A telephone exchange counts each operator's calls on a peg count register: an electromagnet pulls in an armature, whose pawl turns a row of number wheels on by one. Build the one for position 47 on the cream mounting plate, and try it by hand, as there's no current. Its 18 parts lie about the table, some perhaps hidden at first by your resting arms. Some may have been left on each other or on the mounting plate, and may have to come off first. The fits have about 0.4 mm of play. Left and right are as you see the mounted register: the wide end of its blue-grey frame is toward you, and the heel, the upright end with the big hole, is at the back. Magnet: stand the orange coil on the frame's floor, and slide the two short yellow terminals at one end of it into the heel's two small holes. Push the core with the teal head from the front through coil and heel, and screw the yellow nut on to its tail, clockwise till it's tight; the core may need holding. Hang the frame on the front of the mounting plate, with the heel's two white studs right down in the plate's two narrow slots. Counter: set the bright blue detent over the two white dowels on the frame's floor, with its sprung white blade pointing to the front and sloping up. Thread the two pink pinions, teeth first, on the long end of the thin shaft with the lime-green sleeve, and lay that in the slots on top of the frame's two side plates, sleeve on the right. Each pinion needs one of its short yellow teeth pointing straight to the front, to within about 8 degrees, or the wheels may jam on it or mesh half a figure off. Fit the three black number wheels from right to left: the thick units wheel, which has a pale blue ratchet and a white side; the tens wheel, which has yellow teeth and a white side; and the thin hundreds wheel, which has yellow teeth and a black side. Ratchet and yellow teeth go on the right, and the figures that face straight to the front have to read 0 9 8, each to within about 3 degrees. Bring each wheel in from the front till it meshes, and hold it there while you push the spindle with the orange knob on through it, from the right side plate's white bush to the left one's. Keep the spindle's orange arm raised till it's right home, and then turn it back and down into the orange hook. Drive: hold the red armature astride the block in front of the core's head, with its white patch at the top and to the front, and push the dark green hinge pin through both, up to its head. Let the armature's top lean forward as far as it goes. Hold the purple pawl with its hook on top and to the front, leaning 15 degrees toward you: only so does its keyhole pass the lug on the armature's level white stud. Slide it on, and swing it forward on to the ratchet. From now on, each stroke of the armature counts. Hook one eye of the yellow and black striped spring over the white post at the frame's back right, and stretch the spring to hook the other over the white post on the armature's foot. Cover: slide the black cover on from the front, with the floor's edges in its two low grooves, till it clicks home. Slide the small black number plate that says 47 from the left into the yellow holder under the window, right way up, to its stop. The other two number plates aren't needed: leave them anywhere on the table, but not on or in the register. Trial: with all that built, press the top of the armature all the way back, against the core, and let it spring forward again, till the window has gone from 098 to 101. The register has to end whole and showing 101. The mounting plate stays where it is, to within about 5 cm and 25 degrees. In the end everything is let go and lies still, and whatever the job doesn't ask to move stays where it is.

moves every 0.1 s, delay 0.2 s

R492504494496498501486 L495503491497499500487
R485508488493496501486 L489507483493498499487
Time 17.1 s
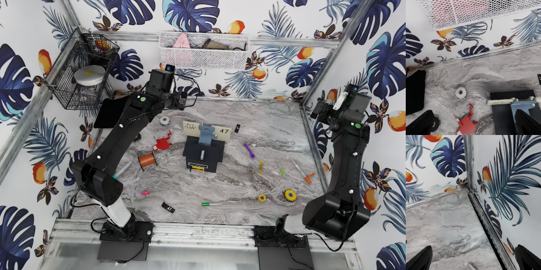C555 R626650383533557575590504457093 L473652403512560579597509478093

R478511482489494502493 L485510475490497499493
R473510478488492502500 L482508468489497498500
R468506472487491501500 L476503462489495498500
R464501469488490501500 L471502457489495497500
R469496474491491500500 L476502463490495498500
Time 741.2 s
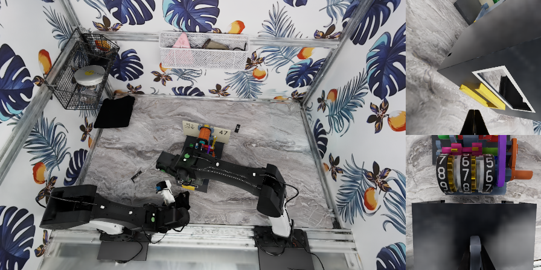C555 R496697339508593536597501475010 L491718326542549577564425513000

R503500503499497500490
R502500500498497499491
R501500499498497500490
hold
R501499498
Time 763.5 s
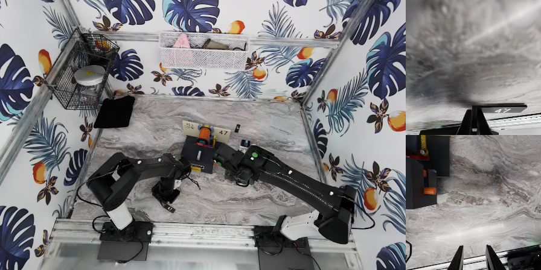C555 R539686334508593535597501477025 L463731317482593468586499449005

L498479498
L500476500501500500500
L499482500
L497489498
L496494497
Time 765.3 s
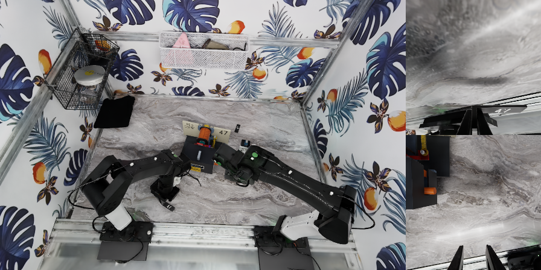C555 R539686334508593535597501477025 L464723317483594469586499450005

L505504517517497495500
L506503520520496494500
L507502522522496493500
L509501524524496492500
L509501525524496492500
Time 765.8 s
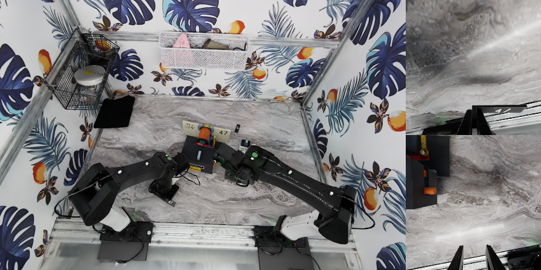C555 R539686334508593535597501477025 L465722322491599487588502452005

L510500526524495492500
L510499528525495491500
L511498528525495491500
L511497529526495491500
L512496530526495490500
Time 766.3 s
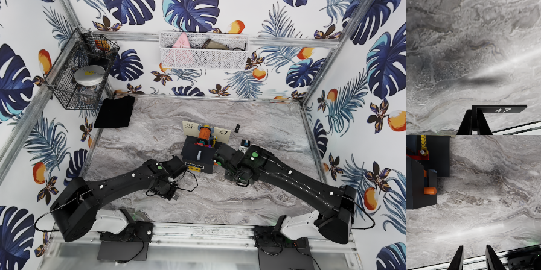C555 R539686334508593535597501477025 L466722327501599513590505457005

L512495530527494490500
L512493531527494489500
L513490531527494489500
L514489532528494488500
L515487532528495488500
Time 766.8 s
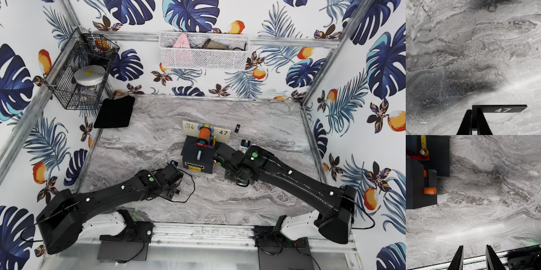C555 R539686334508593535597501477025 L468722333509592538592507462005

L515486532528494487500
L515483532529494486500
L515481532530494485500
L515479531530494485500
L515477530530494485500
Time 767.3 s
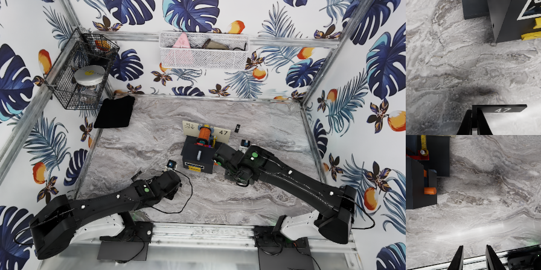C555 R539686334508593535597501477025 L470721340516577561594507466005

L515476528528495485500
L513477526527495486500
L511479523525496487500
L511479521523496488500
L510478519522497488500
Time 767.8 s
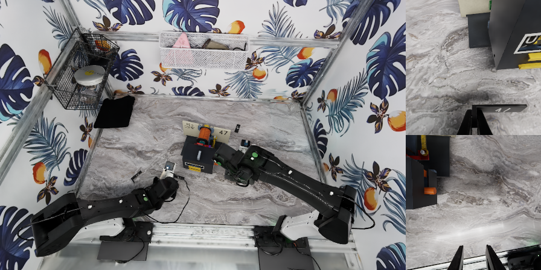C555 R539686334508593535597501477025 L472721346520558579596505472005

L510476518521497488500
L508478516519497489500
L507479515517497489500
L506480514515498490500
L504482513513498492500
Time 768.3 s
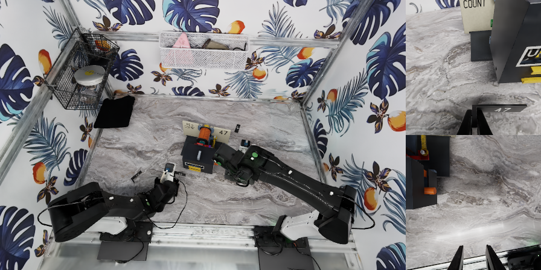C555 R539686334508593535597501477025 L473721350521545587596504474005

L504482513511498493500
L503484513509498494500
L501485514508498494500
L501486514507498495500
L503487514506499495500
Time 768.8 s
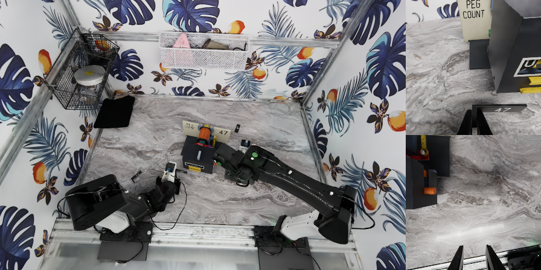C555 R539686334508593535597501477025 L474721353522539589597504475005

L505486511505500494500
L506486509505500494500
L507486507505500494500
L506487507505500494500
L506487506505500495500
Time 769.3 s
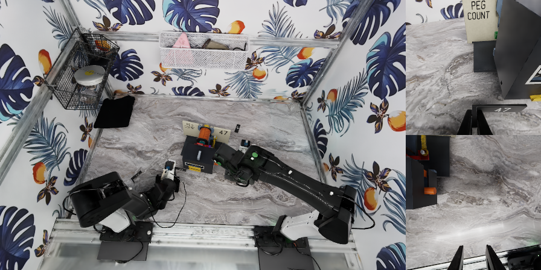C555 R539686334508593535597501477025 L473721355520539590597504476005

L505487506505500495500
L505488506505500495500
L504490505504500496500
L503493503503500497500
L502495501
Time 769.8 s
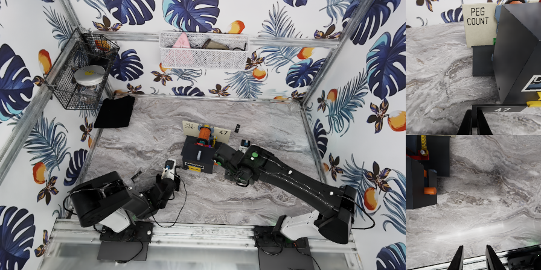C555 R539686334508593535597501477025 L475718356521536591597502476005

L501498500
hold
hold
hold
hold
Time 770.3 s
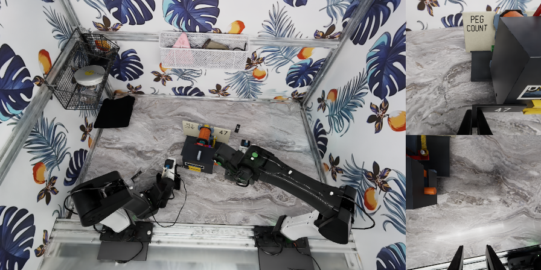C555 R539686334508593535597501477025 L475717356522533592597500476005

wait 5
L499501501500500500508
L500501501
L501501502
L502499503
L503497502
L505496502
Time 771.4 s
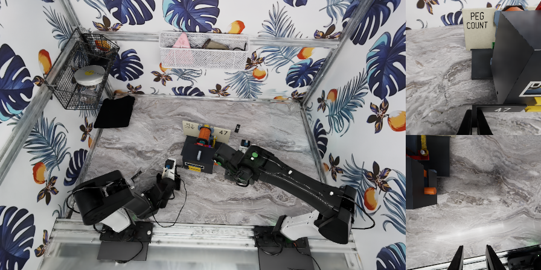C555 R539686334508593535597501477025 L475718356522535591597502476005

L506496501
L507496500
L507497500
L507497499
L507499499
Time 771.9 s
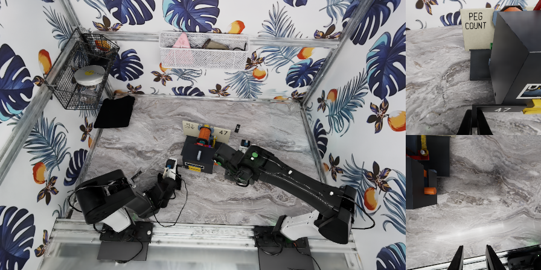C555 R539686334508593535597501477025 L477718356522534591597501476005

L508498499
L508498499
L508498500
L509499500499502498500
L508499500499502498500
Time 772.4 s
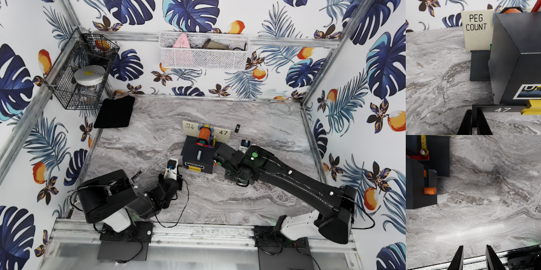C555 R539686334508593535597501477025 L477718356520533592598503478005

L508499500499503497500
L509498500499503497500
L508498500499502498500
L507498500499502498500
L507498500500503498500
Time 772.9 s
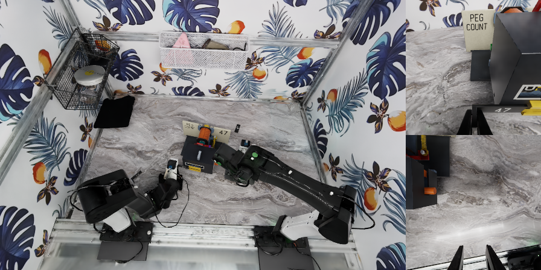C555 R539686334508593535597501477025 L477718356519534592598503479005

L507498500500503498500
L507498500500503498500
L507497500500503498500
L507498500500503498500
L506498500500503498500
L507497500500503498500
L507498500500503498500
L506498500500503498500
L506497500500503498500
L506497500500503498500
L506497500500503498500
L506497500500503498500
L505496500500503498500
L505496500500503498500
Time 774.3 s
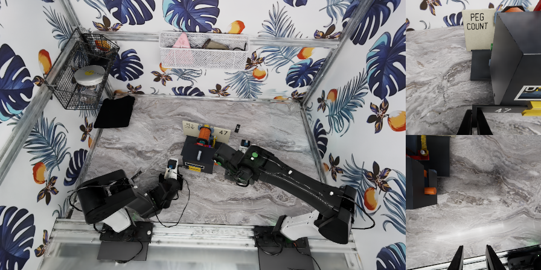C555 R539686334508593535597501477025 L477718356518534592598503479005

L505496500500502498500
L504496500
L504496500
L504496500
L504496500
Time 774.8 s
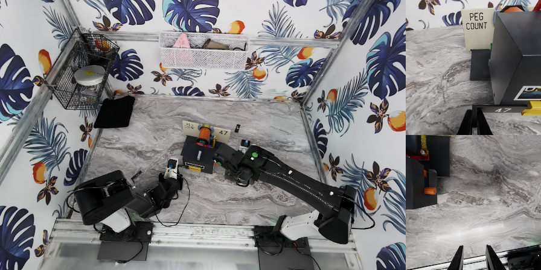C555 R539686334508593535597501477025 L477718356519535592598503478005

L504496500
L504496501
L504496501
L504496500
L504496501
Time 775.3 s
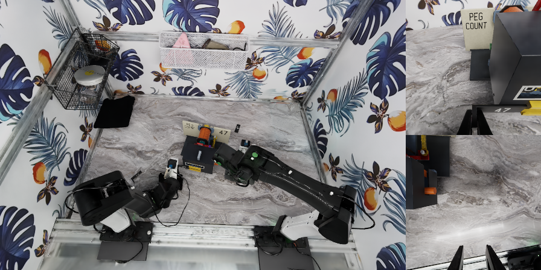C555 R539686334508593535597501477025 L477718356519535592598503478005

L504496501
L504496500
L504496501
L504496501
L504496501
L503497501
L501497501
L500497501
L499497501
L498497501
L496497501
L496497501
L497497500
L497497500
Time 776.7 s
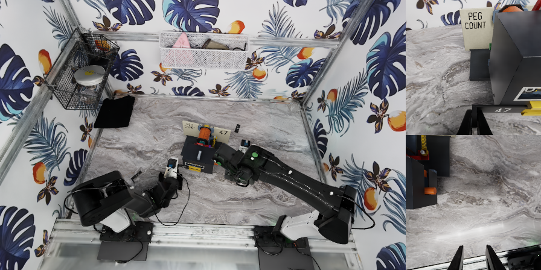C555 R539686334508593535597501477025 L477718357521536591597503477005

L496497500502499498500
L496497500502499498500
L496497500502499498500
L496497500502499498500
L497497500502499498500
L496497500502499498500
L496497500502499498500
L496497500502499498500
L497497500502499498500
L496497500502499498500
L496497500502499498500
L496497500502499498500
L496497500502499498500
L495497500502499498500
L494497500502499498500
L493497500502499498500
L493497500502499498500
L493497500502498498500
L493497500502498498500
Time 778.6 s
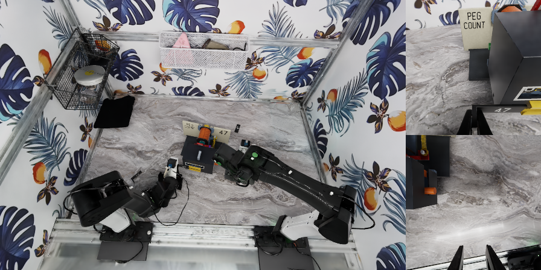C555 R538686334508593535597501477025 L477718357522536591597502475005

L493497500502497498500
L493497500502497498500
L493497500502497499500
L493497500502497499500
L493497500502497499500
L493497500502497499500
L492497500502497499500
L493497500502497498500
L493498500502497499500
L493499500502497499500
L489501500501495501500
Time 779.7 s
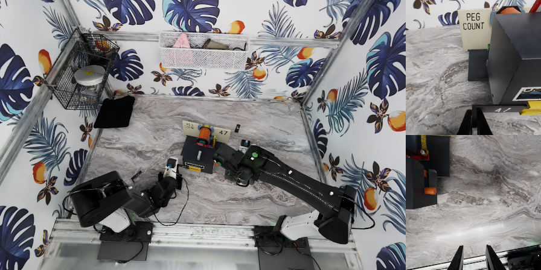C555 R538686334508593535597501477025 L478717356525535590596500473005

L489501501501496501500
L490501501501496502500
L491502501501496502500
L493502500500497502500
L494502501500497502500
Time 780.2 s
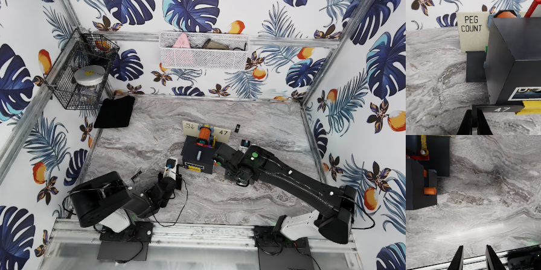C555 R538686334508593535597501477025 L477716356525534591596499474005

L494502501500497502500
L495502500500498502500
L496503500
L497503500
L497507499498500503500
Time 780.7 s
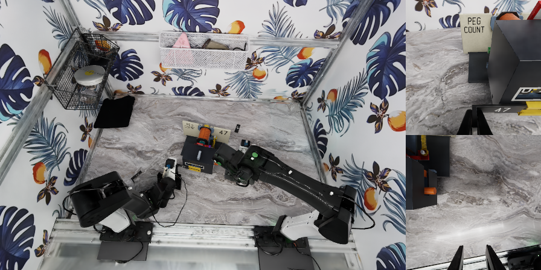C555 R538686334508593535597501477025 L477715357524532592597499475005

L498507499498500503500
L498507499498500503500
L498506499498500503500
L498505499
L498504499
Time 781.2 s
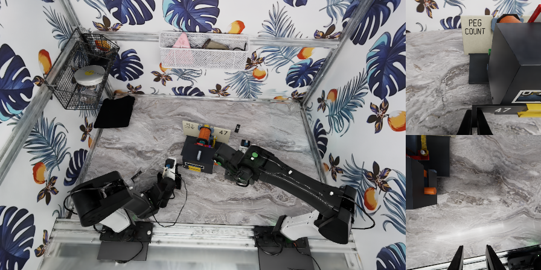C555 R538686334508593535597501477025 L476716357523532592597499476005

L499504499
L499503499
L499502499
hold
hold
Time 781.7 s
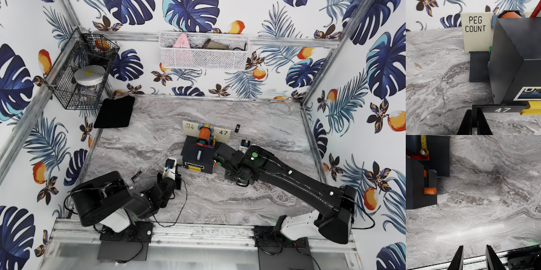C555 R538686334508593535597501477025 L476717356523534591597501476005

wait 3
L501498501
L501498501
L502498502
L502498502
L502499502
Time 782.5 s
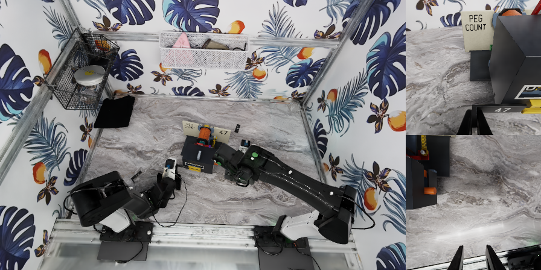C555 R538686334508593535597501477025 L476717356522534591597501476005

L503498502
L503498502
L503498502
L503498502
L503499502
L502499501
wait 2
L502500500
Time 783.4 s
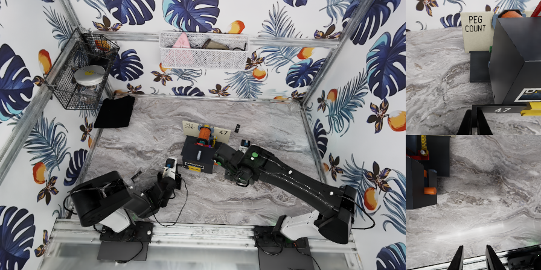C555 R538686334508593535597501477025 L476717357523534591597501476005

L503500500
L504500499
L505500499
L506500499
L506499499
L504498500
L503498500
L503498500
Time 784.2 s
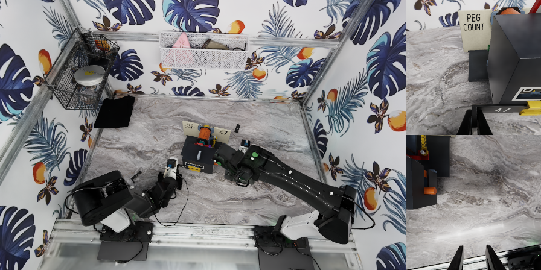C555 R538686334508593535597501477025 L477717357522535591597502475005

L503498500
L503498500
L503498500
L503498500
L503498500
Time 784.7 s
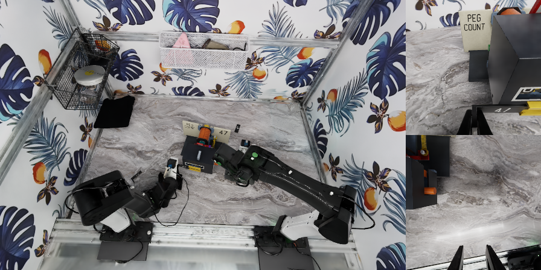C555 R538686334508593535597501477025 L477717356522534591597502476005

L503498500
L502499500
L501499500
hold
L502499500
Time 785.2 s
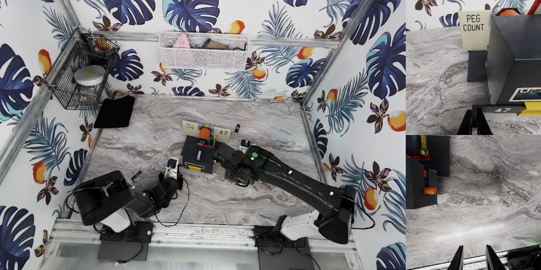C555 R538686334508593535597501477025 L478717356522534591597501476005

L505499499
L507499499
L509499499
L507500499
L505500499
L505500499
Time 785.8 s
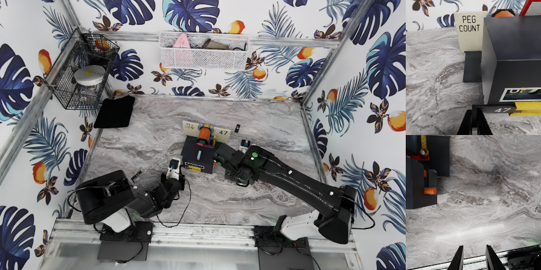C555 R538686334508593535597501477025 L480717356523534591597501475005

L505500499
L506500499
L506500499
L504500499
hold
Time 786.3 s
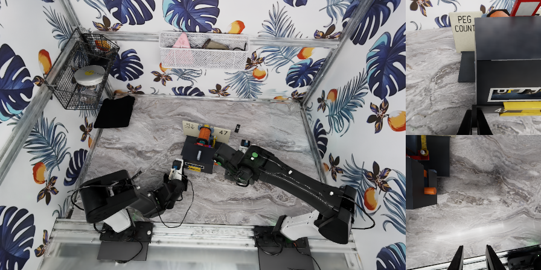C555 R538686334508593535597501477025 L483717355523534591597501475005

hold
L498500501
L498500500
hold
L498500500
L498500500
hold
L498500500
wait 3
L500500500
L502500500
L504500499
L506500499
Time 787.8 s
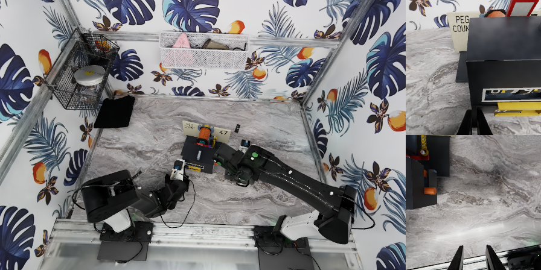C555 R538686334508593535597501477025 L484717355522534591597501476005

L507501499
L508501499
L509501499
L509501499
L511501498
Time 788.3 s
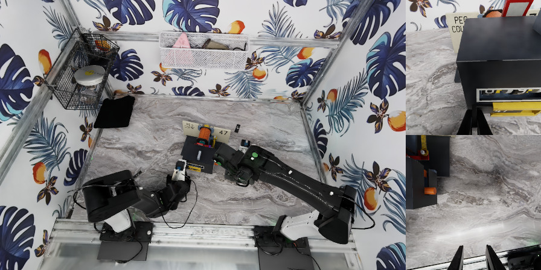C555 R538686334508593535597501477025 L486717354521534592597502477005

L513501498
L513501498499503498500
L513500499499504498500
L513500499499504497500
L513500499498505497500
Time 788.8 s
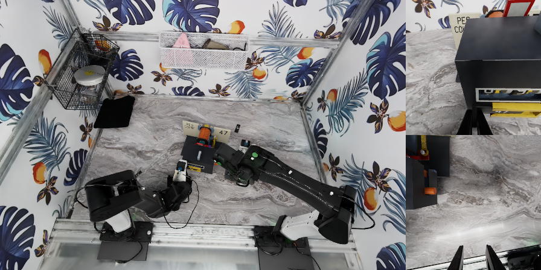C555 R538686334508593535597501477025 L486717354518533593598503480005

L513500499499505497500
L513501499499505497500
L512500499499504498500
L511500499499504498500
L510500499499504498500
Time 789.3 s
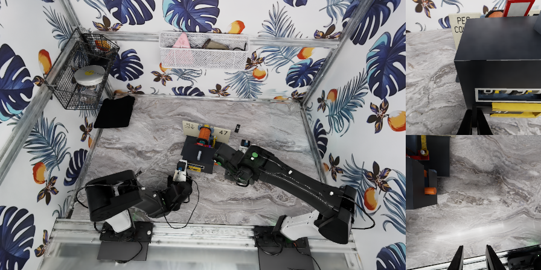C555 R538686334508593535597501477025 L486717354518533593598503480005

L509500499499504498500
L507500499499503498500
L503500500
hold
hold
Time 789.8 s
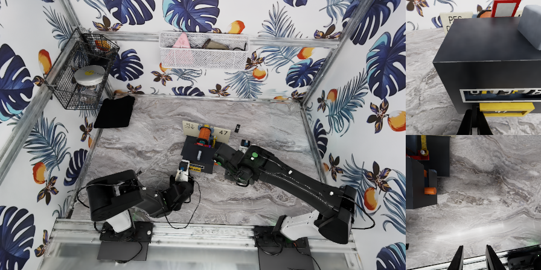C555 R538686334508593535597501477025 L489717354522534592597501476005

L499500500500499500514
L499500500500499500506
L497500500
L495501500
L496500500
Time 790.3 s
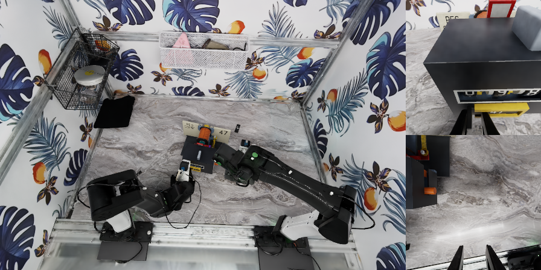C555 R538686334508593535597501477025 L490717354523534591597501476012

L496501500
L496501500
L496501500
L497501500
L497501500
L497501499
L497501499
L497501499
L497500500
L497501500
L498500499
L498500499
hold
L498500500
hold
L497501497
L495501495
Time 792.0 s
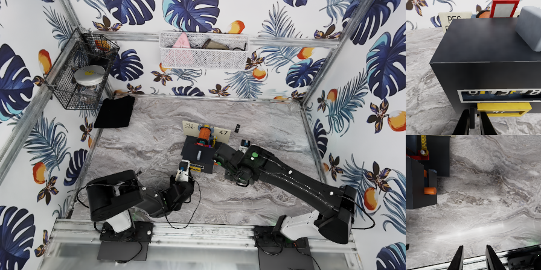C555 R538686334508593535597501477025 L489717354523534591597500476011

L494501492500499502500
L495501490
L495503487498499503500
L493506484497499505500
L490508484494500506500
L487510485492501508500
